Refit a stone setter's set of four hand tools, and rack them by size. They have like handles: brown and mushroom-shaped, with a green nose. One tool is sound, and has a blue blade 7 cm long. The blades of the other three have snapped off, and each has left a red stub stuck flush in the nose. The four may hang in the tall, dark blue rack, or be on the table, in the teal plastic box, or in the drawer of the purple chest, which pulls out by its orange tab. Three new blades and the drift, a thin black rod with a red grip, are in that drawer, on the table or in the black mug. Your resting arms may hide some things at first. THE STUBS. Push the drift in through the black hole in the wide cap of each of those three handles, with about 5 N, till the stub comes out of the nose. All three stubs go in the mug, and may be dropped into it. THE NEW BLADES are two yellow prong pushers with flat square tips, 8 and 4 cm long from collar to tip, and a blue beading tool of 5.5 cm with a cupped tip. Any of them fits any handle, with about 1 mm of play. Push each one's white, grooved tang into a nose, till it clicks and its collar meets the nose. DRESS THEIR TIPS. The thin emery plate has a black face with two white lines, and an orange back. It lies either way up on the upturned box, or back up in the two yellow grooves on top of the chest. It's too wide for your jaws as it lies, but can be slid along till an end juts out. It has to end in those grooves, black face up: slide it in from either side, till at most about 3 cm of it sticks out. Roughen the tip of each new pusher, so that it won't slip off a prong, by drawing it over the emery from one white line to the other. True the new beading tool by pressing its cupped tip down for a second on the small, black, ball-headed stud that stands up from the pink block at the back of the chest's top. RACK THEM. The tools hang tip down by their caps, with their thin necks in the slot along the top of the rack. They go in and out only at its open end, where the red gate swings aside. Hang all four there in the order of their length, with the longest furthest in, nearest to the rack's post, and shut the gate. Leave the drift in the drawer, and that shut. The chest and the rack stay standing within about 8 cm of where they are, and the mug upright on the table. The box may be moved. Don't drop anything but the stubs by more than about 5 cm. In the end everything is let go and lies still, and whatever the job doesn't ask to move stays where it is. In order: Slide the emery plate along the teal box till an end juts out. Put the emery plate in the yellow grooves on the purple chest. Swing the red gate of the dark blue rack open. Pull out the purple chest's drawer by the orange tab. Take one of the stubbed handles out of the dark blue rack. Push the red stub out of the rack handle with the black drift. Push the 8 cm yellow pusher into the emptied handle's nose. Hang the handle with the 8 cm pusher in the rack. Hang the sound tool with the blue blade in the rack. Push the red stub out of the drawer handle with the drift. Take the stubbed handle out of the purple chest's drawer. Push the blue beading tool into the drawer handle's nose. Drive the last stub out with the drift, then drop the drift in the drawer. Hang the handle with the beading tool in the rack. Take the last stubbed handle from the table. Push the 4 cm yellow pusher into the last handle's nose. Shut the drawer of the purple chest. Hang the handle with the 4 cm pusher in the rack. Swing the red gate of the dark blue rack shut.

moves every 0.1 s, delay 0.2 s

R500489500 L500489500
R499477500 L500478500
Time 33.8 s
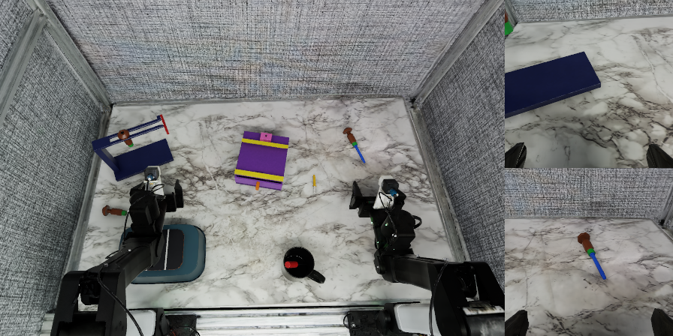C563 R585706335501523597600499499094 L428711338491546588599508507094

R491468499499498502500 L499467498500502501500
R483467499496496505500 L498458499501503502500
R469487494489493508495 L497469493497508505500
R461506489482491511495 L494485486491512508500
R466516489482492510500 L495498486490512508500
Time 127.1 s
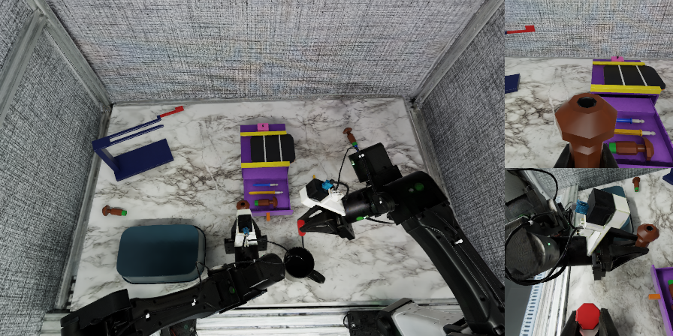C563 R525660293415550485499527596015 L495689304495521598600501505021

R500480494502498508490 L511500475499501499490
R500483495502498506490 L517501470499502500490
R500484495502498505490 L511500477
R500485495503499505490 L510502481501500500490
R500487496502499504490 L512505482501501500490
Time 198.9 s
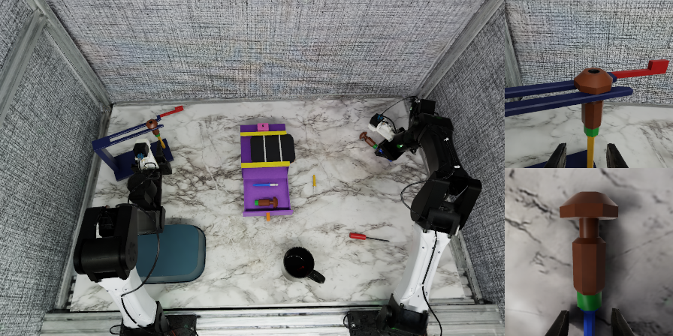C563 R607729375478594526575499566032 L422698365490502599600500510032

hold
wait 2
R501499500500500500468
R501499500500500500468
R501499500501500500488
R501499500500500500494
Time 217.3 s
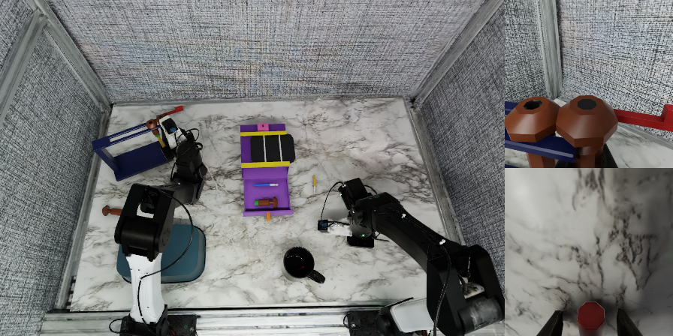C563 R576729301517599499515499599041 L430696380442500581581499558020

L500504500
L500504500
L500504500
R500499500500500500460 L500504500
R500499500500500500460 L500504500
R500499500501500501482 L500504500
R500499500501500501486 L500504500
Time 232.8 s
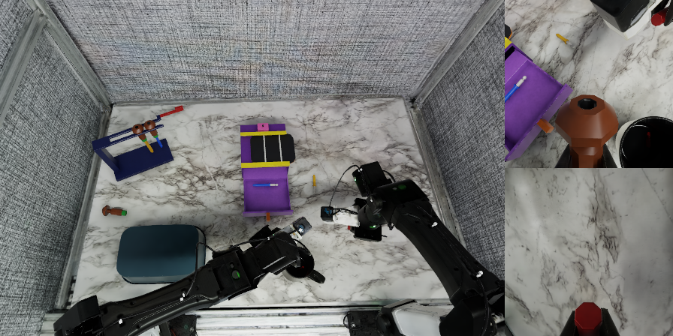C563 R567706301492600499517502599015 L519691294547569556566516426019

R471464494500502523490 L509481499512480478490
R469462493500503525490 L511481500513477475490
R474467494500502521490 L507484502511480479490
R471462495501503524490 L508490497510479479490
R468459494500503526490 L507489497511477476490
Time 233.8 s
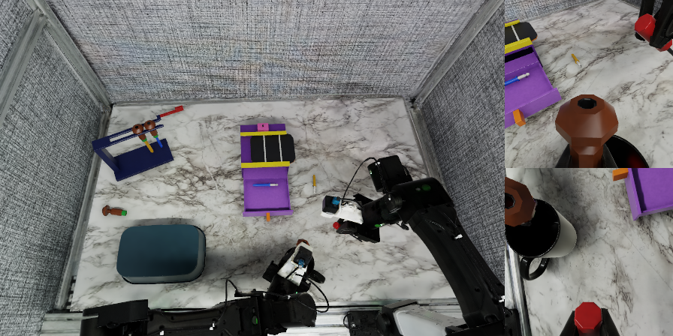C563 R550688297448586497517513598015 L526697284540540582589505455019

R468455495501503527490 L500499500508483480490
R472460496501502523490 L499498502507485483490
R470456497501503526490 L497495502505489487490
R467452497501502528490 L497487503504492488490
R472459497502501524490 L497488503503493491490
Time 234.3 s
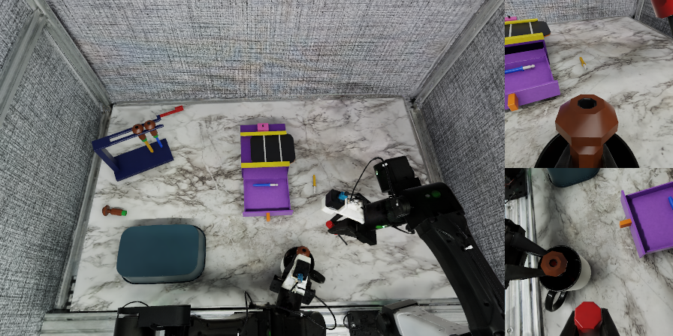C563 R543679295431572499518519596015 L528702281533531589594497466019

R470457495501501525490 L497490503503494493490
R469456495500502527490 L497491503503495494490
R474463495500501523490 L498492502503496495490
R475461496501501523490 L499494501502497497490
R476461498501500523490 L499497500
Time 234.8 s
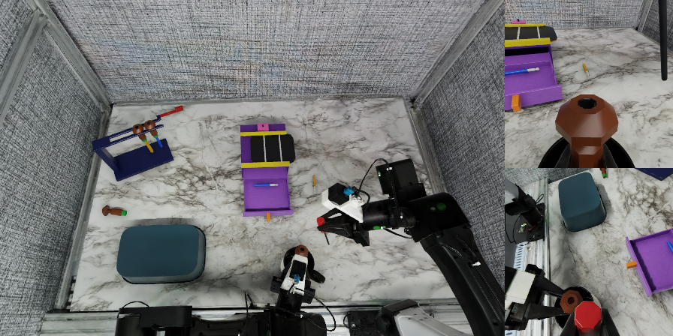C563 R534668293415553502517523596015 L527700281531527591595492470019

R476462496501500522490
R481466497502499519490
R487477497503499514490
R491486496503498511490
R493493495502498508490
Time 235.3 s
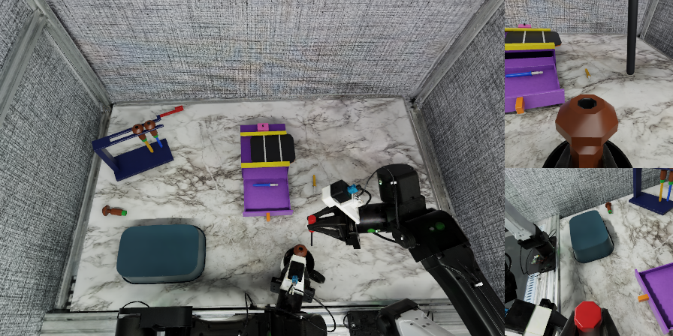C563 R528661293407537504515527595015 L527699282530525592596491472019

R494494494503497507490
R494493494504497507490
R494493494505497507490
R495493493505497507490
R495491494505497506490 L502500500
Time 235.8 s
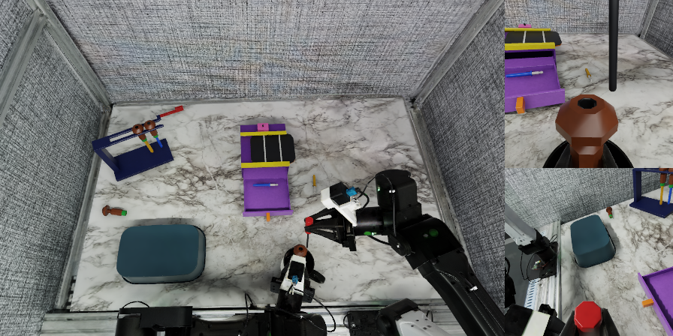C563 R527665292406534505515529594015 L527700282529525592596491472019

R495489495504497506490
R495488496504497505490 L502498500
R496488495504497505490 L502498500
R496487495504496505490 L502498500
R496487495504496505490 L502497500
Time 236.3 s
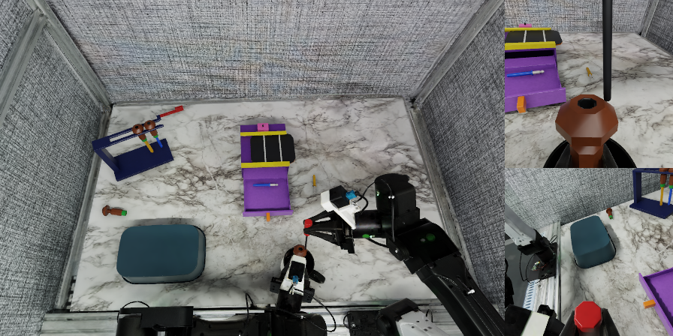C563 R527665292406533505515529594015 L527700282529526592596492472019

R496488495504496505490 L502497500
R496489496503497504490 L502498500
R498492497502498503490
R499496499
hold
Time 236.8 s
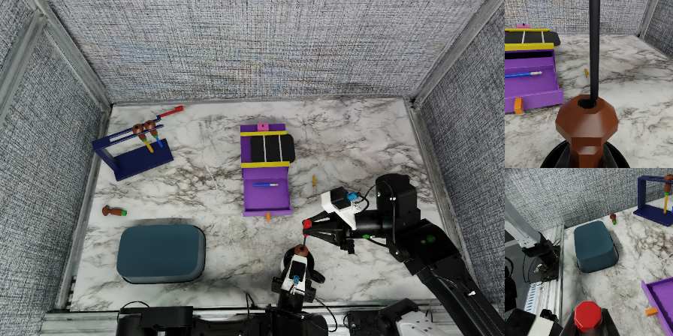C563 R526663291404529503511526596015 L528699282530525592595491472019

hold
L499501500
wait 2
L498501500
L498501500
R501504502 L498501500
R502506503
R502506503
R502507502 L498501500
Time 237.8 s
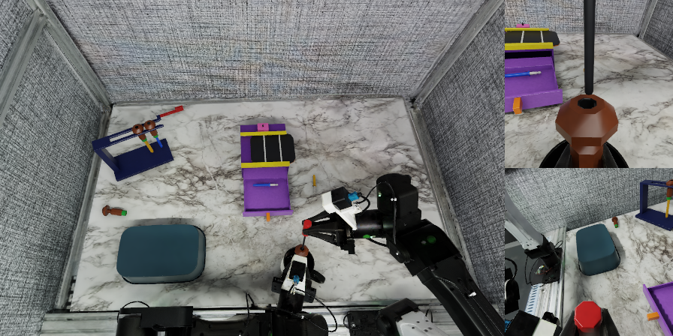C563 R525662290404528503511527596016 L528699281530525592595490472019

R501508501 L499501500
R500509500
R500508500
R501506500
R501505502 L500498501
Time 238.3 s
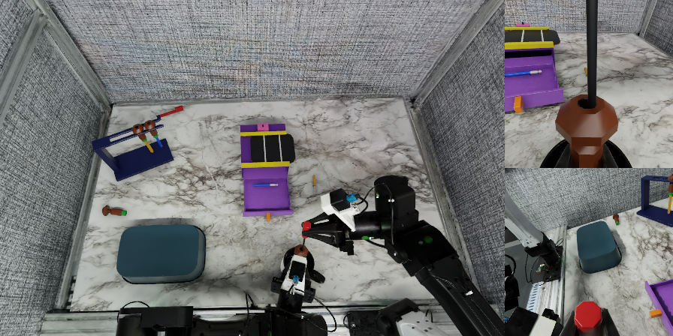C563 R525665290404528502510527596016 L527700281530526592595492471019

R501505502 L501497501
R501505502 L501497501
R501505502 L501497500
R501504502 L501497500
R501504502 L501498500
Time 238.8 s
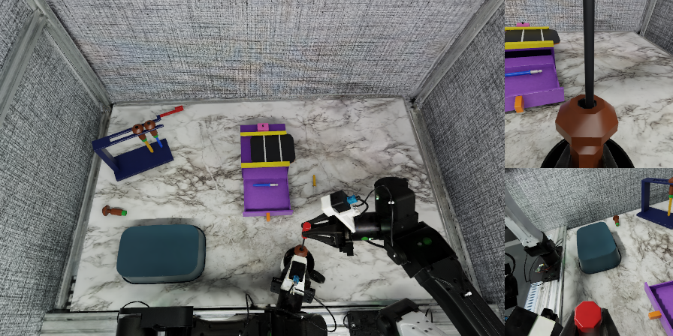C563 R525665290404528502510526596016 L527700281530526592595492471019

R501503502 L500498501
R501502502
R501502501
hold
hold
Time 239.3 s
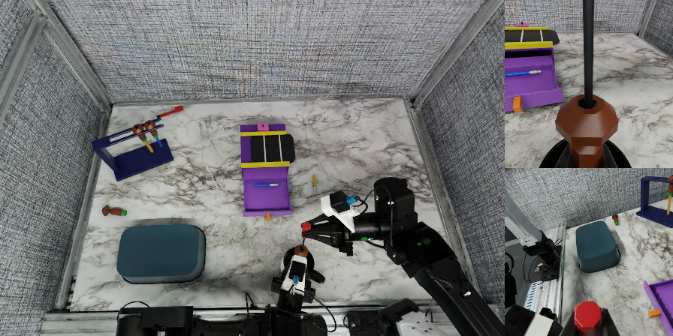C563 R526666290404528503510526596016 L528700281530526592595491471019

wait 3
R500509498
R500517495500500501490
R501524494
R501523493501501503490
R500515496501501502490 L499495501501499498490
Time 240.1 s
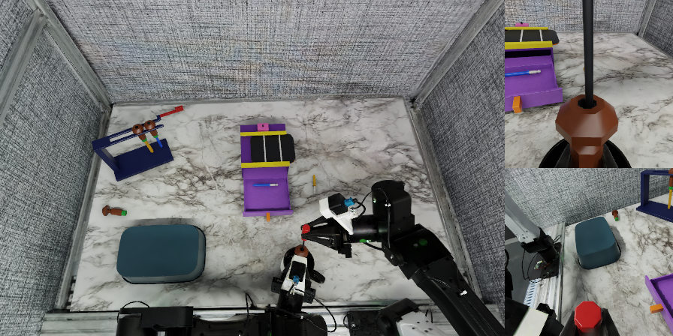C563 R526672289404529502511528595016 L528700281531526591595491470019

R499509498500501501490 L499492502501498497490
R499505500 L499489504502497496490
R499508499498501499490 L499487504502497495490
R500510498497501498490 L500484505502497494490
R500512498496501497490 L500482506502496492490
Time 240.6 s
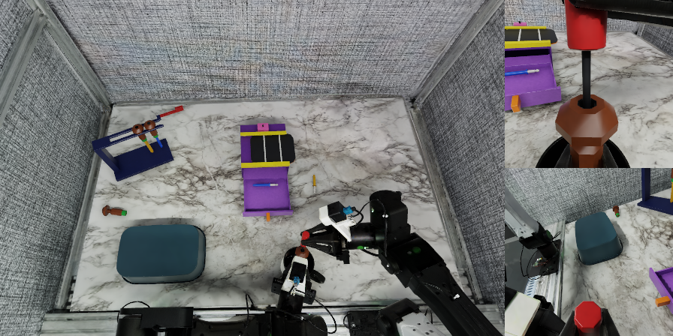C563 R526676288404527503511529595016 L528700281531526591595492470019

R500513497496501497490 L500481506502496492490
R500515497495501497490 L501479506502496491490
R500515497496501497490 L501481505502496492490
R500511498497501498490 L500485505502497493490
R500506500500501499490 L499495503501499497490
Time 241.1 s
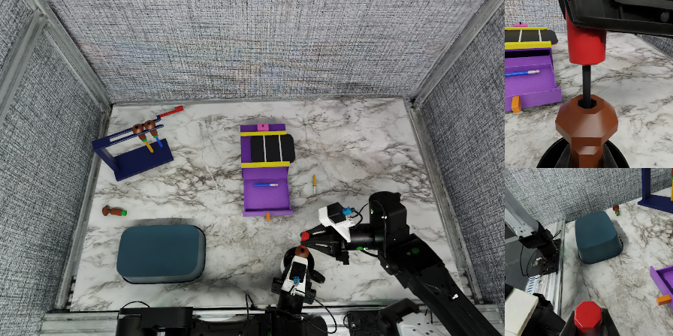C563 R526679287404528502511531594016 L528698281531525592595489471019

R500506500501501500490 L499499501500499499490
R500505499
R499504500503500500490 L499502500500500500490
R499502500504500501490 L499505499500501501490
R499502500505500502490 L499508498500501502490
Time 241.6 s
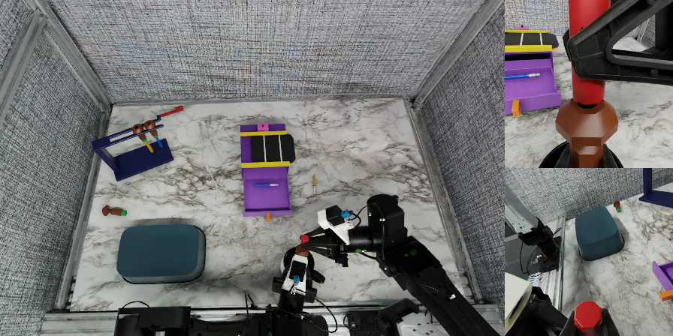C563 R526680286404528502511531595016 L528698281531525592595489471019

R499501501504500501490 L499508498
L499507499
L499507499
L499507500
L499507500
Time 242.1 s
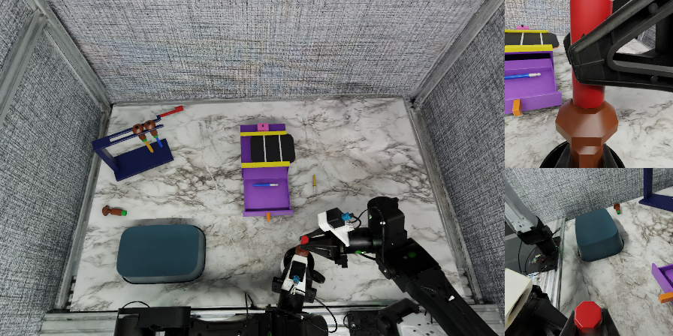C563 R526681286404527503510528595016 L528698281530525592595490471019

L499507500
L499507499
L499506499
L499506500
L499505500
L499504500
R500498501 L499503500
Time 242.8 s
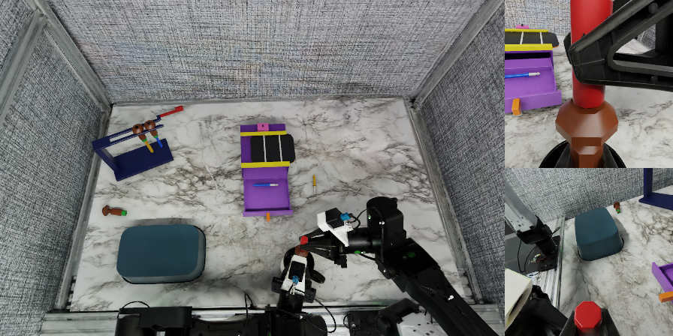C563 R526681286404527503511528595016 L528699281531524592595489471019

R500498501 L499503500
R500498501 L499503500
R500498501 L500503499
R500498501 L500502500
L500502500
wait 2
R499494501502500501490 L500503499499501502490
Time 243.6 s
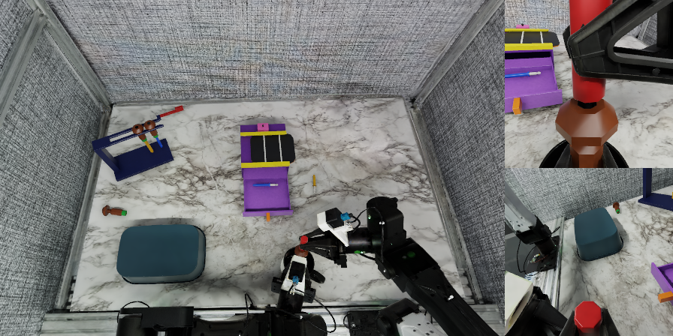C563 R526681286404527503511528595016 L528699281530525592595490471019

R500489502503500502490 L499505499
R500484504503500502490 L499505499499501503490
R500480505503500502490 L499505499
R499479505503500501490 L499505499
R500481505 L500504499
R500485504 L501502499
R501486504 L502501499
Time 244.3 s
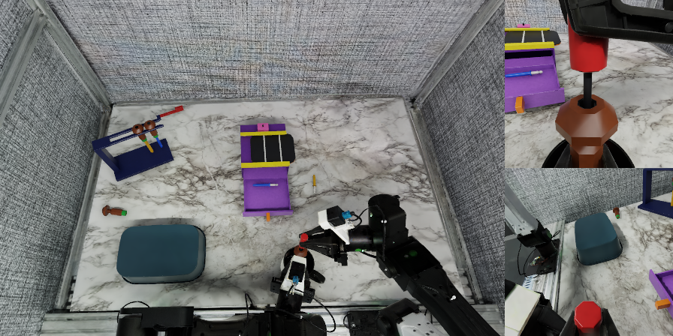C563 R526677287403526503510525596016 L527700281530525592595493471019

R501488503 L502501499
R501493502498501500490 L502497500499500498490
R501499501497501499490 L502493501500500496490
R502500500496501499490 L502492501500499496490
R502500500496501499490 L503492501500500496490
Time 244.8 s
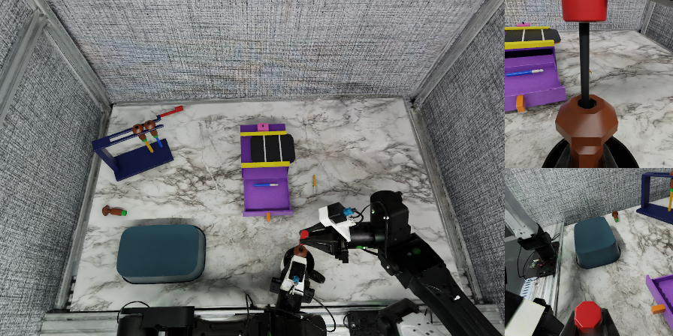C563 R525674288404526504510524597016 L527701281530526592595494471019

R501500500497500499490 L503492500500500496490
R501500500497500499490 L503492500500500496490
R501499500497500500490 L503492500500500496490
R501498500 L502492500500499496490
R501498500 L502492500501499496490
R501497499 L502492500501499496490
R500498499 L502492501501499496490
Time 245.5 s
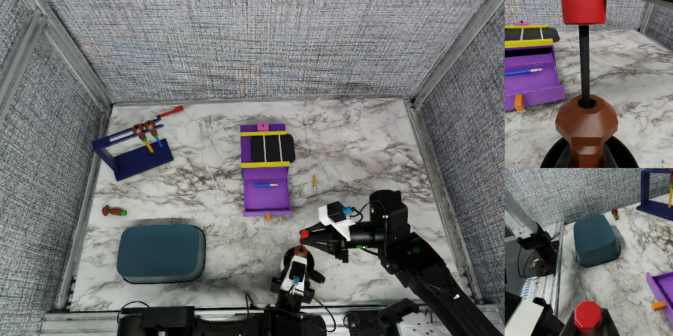C563 R526675288404527504511526596016 L527701281530527592595494470019

L501493501501499497490
L501493501
L500494501
L500495501
L500496501
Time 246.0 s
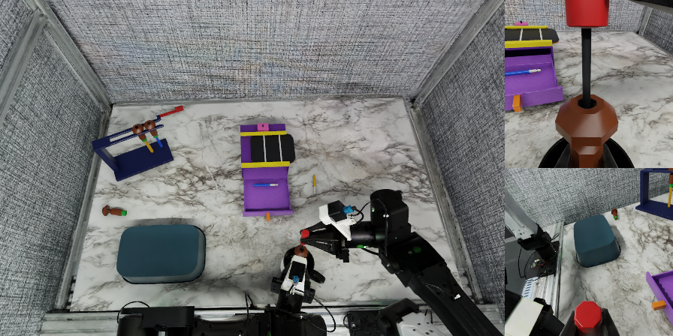C563 R526675288404527504511527596016 L527701281531526592595492471019

L500497500
L500498500
hold
hold
hold
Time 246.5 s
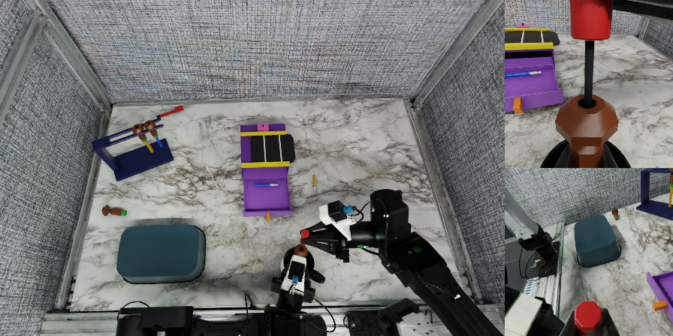C563 R526674288404527503511527596016 L527699281530525592595490471019

hold
R500491502 L500503499499501502490
R500483504502500500490 L500506498499501503490
R500476506 L500506498499501503490
R500475506 L500506499499501503490
R501478506 L501505499
R501479506498500499490 L501504499499501501490
R501479506 L502503499
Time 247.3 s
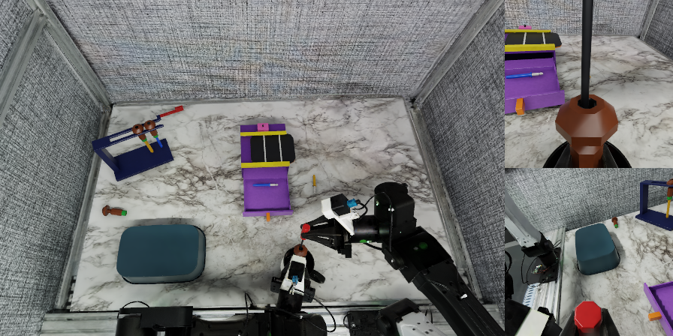C563 R525666290403525503510525596016 L527699282529524593596491472019

R501479506 L501502499
R505491508495504491490 L501502499
R508503512492507485490 L501503499
R510514515490511479490 L501504499
R513524515488512475490 L501504499
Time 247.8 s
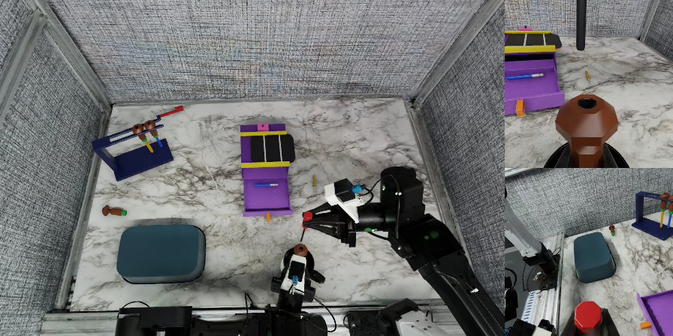C563 R525655295404528505513524596016 L527698282529524593596490472019

R516531512488513473490 L501498499
R519534510488512472490 L501492499
R523539506489510471490 L501491499
R524542503489509470490 L501495500
R527545499490507470490
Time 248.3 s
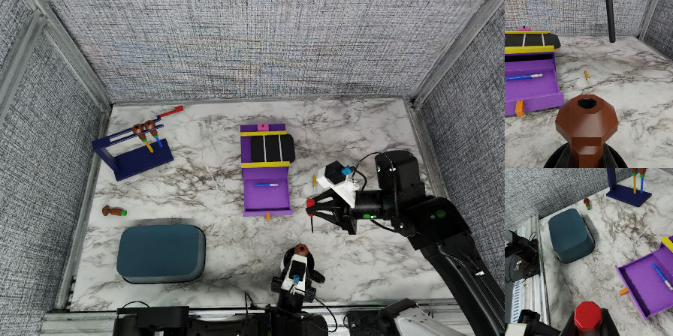C563 R529661302417553515534528590016 L528696282530525592595490472019

R528546496491505469490 L499504500
R531547494491504469490 L500504499
R532547492491503469490 L500503499
R535547490491501469490 L500503500
R537547488491500469490 L499502500
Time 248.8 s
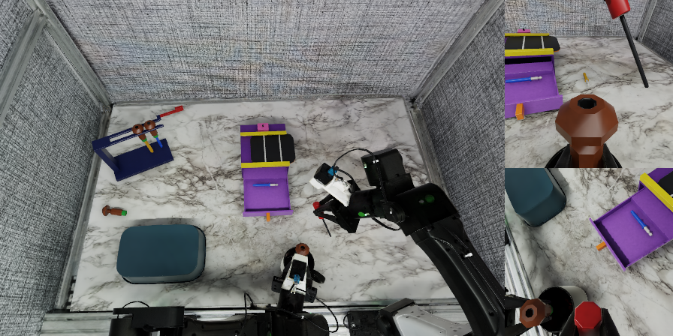C563 R538676304440579515550522584016 L528696282530525592595491471019

R529536488493499476490 L500502500
R529538485492498477490
R531542483491497476490
R528538484491497478490
R530541483490496477490
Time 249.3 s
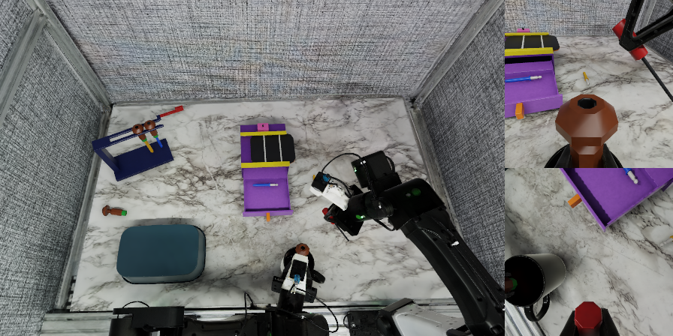C563 R547687304462592512555512582016 L528696281530525592595491471019

R531541483491495476490
R529537482491495479490
R530539482491494478490
R532539484492494477490
R530537484492494479490
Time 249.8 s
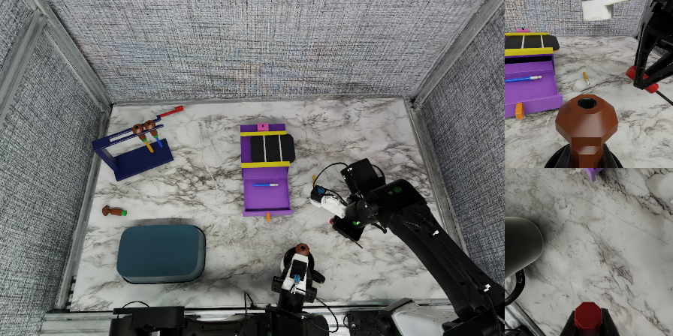C563 R555700301483598504555506583016 L528696281530525592595491471019

R530539485492494479490
R530538486493494479490
R529538485493493480490
R523535487494494484490
R517530489495495488490
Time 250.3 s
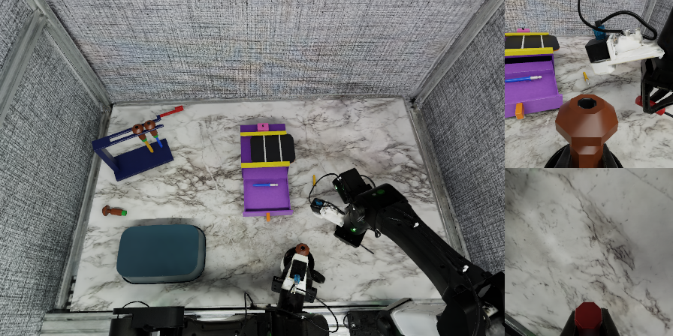C563 R563714298503600498553500585016 L528696281530525592595491471019

R513525491496496492490
R511522491496497493490
R510519490496497494490
R510517489496497494490
R510513488495497494490
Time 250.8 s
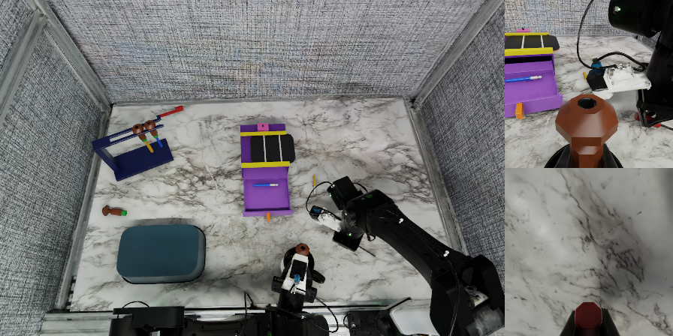C563 R565723298508600498551498586016 L528696281530525592595491471020

R510512487495497494490
R510512487495497494490
R510514485494497494490
R510514485494497494490
R510511485494497494490
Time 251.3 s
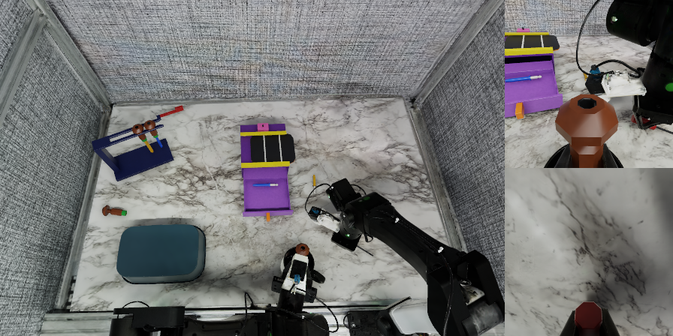C563 R565726299508600499551497586016 L528696281530525592595491471020

R510508485494498494490
R510506485494498494490
R510506485494498494490
R510506485494498494490
R510506485494498494490
R508506486494498495490
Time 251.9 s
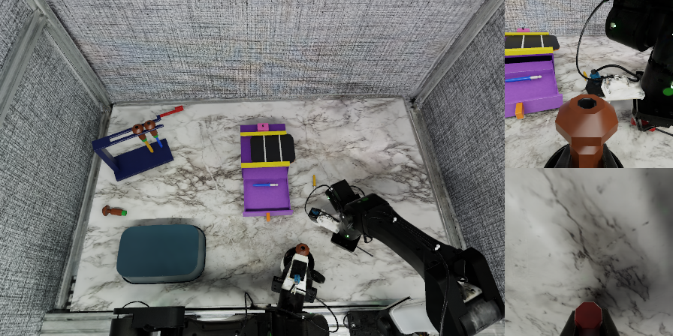C563 R566727299510600499551496586016 L528696281530526592595491471020

R506504488495498497490
R504503491496499498490
R501501494
R499500497
hold
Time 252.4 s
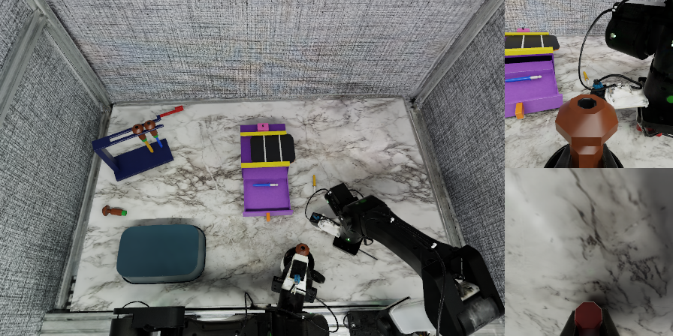C563 R568729296515599495549497587016 L528696281530526592595491471020

hold
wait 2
R499499501500500501514 L487497507
R499499501500500501514 L474494514501500500490
R500499501500500501512 L463489519502501500490
L475482516502500497490
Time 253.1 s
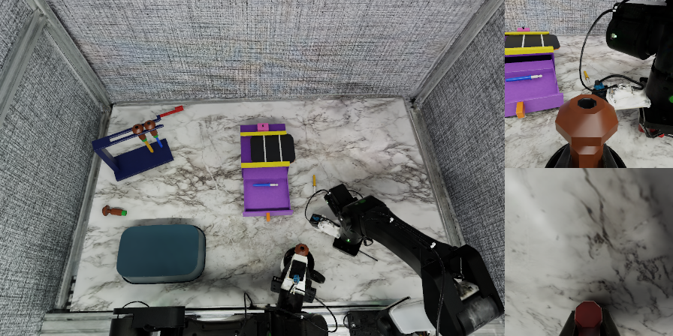C563 R568729295514599494549498587028 L524698282530527592595494471020

R499487502 L479478515502502496490
R497474503 L478480515502503498490
R494463506 L467482518502502500490
R487461515503498502500 L465479520503502499490
R482465518503497504500 L467479519503503499490
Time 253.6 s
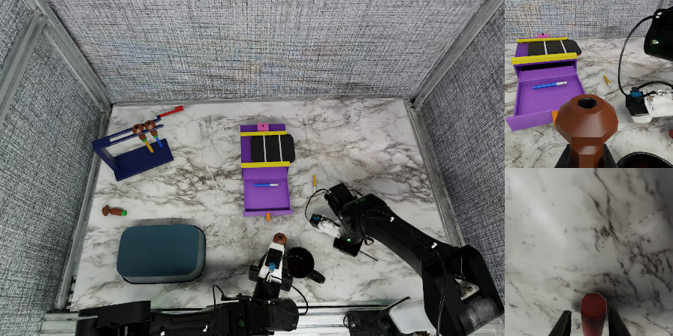C563 R567725296515599492549500587028 L510694290528525593596495472019

R479470520502496504500 L467481519503504500490
R476478523501494504500 L468482518503504500490
R473485526500493505500 L469482517503505500490
R471488528500492505500 L470483517503506501490
R470488529501491506500 L470484517503506501490
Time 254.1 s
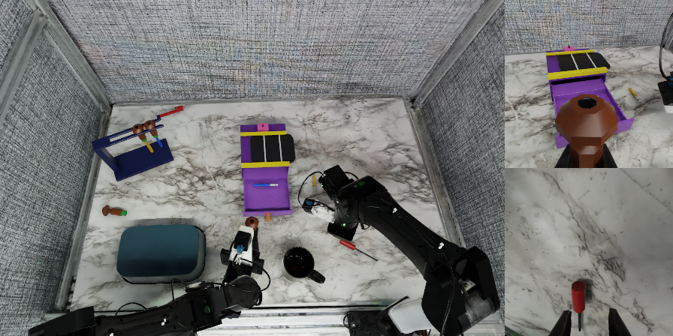C563 R558714305510599496544499590028 L494689298527523594596495473019

R468488530502491507500 L470486516503506503490
R467488529502491507500 L471489515502507504490
R466490529502491507500 L471490514502508504490
R465491529502490507500 L472490514502508504490
R465492528502490507500 L474491513501509505490
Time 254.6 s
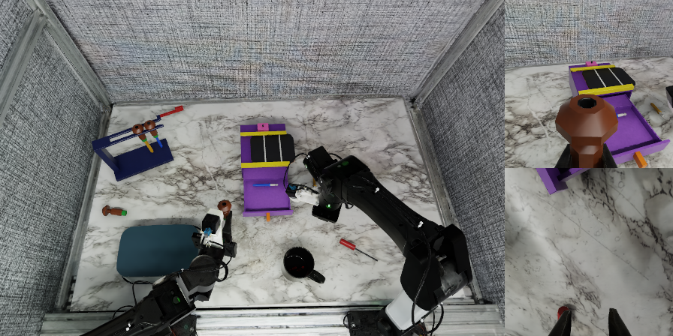C563 R546711317503600498535501594028 L477682307526519595597495475019

R464493527502490507500 L475491513501510505490
R463493527502489508500 L476489513502510504490
R462494525502489508500 L477485513503511503490
R461496525502489508500 L492484506503511501490
R459497523502488508500 L505482500504511500490
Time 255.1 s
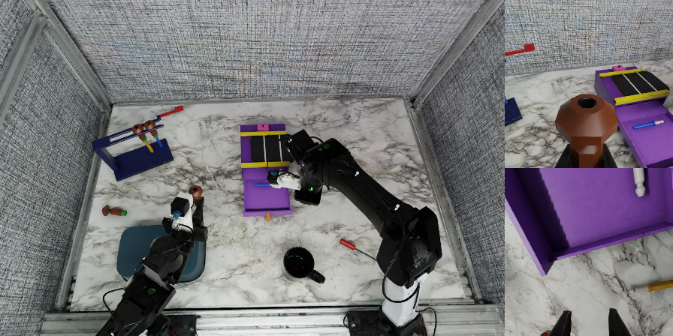C563 R532709328494600500524501597028 L459682316523521595597499477019

R460498522503488508500 L515481497505511500490
R460500519503488508495 L512480497506507499490
R462500517502489508495 L508480499506505499490
R465500515502490508500 L506480499506504499490
R470501512502491507500 L504481500505503499490
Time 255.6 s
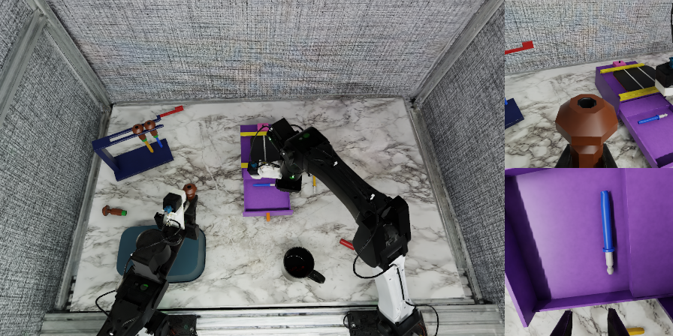C563 R517710336485599501510500599024 L459682316529523593596499470019

R480500507501493505500 L502486500504501499490
R486504505501495504500 L501493500
R489507504501497503500
R490509504501498503500
R490512503501498502500
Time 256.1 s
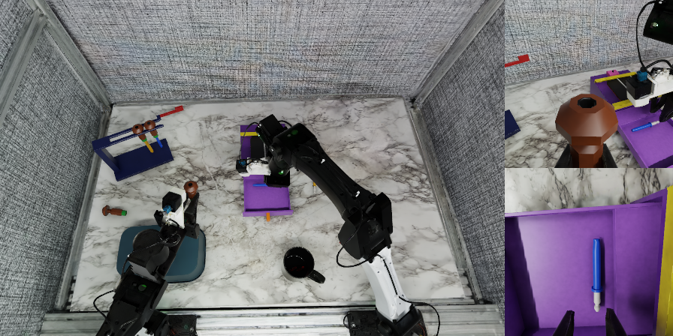C563 R511711339480598501503500600024 L460677316532519593595500468019

R490514504501498502500
R490514504502498502500
R490514505502498502500
R490513505502498502500
R491508506502499503500
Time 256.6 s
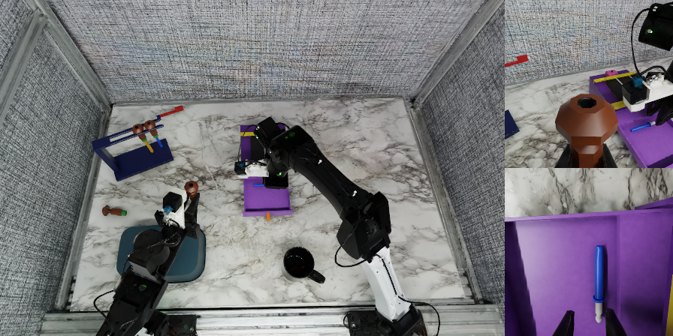C563 R509714338480598500502501600024 L461677316532518593595500467019

R492507505
R494506504
R494505504
R494505504
R495504504
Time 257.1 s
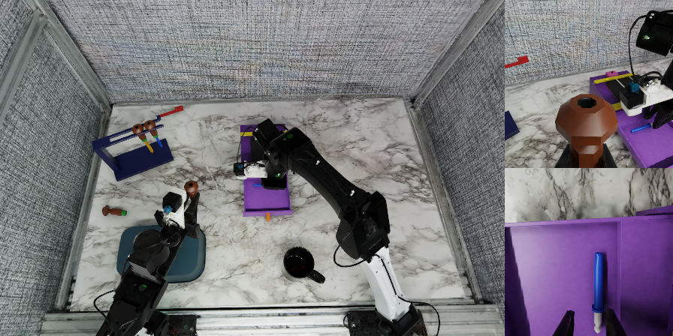C563 R508715338480598500502500600024 L461677316532518593595500468019

R496504503
R497503502
R498502501
hold
hold
